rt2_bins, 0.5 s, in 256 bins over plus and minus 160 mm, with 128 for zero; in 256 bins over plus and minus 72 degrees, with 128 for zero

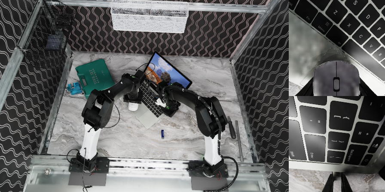R 297 -121 17, -10 -13 -99, 77 -64 0, 13. L 365 99 27, 4 -3 -100, -11 -99 2, 57. Camera -110 44 989, 47 -1 -88, 3 -100 2

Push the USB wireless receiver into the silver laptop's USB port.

0 133 133 130 128 128 128 255 128 128 128 128 128 128 125
